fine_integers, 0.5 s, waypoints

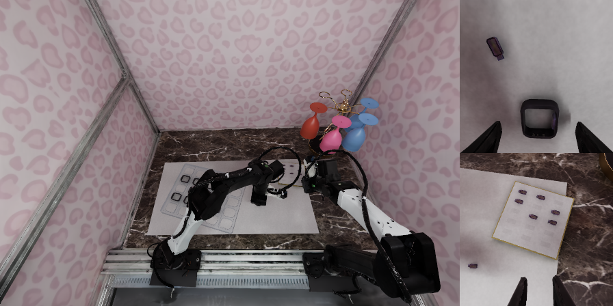R 315 -252 109, 57 13 -81, 21 -98 0, 27. L 273 -45 28, 2 -2 -100, -98 18 -3, 75. Camera -117 36 887, 60 6 -79, 4 -100 -5
31462,-25200,10933,-29097,-3125,-9433,2688,27264,-4544,2759,-20027,24093,-445,7535

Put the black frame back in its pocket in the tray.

31468,-25199,10939,-29097,-3125,-9435,2970,26944,-4567,2369,-20284,24378,-37,7594
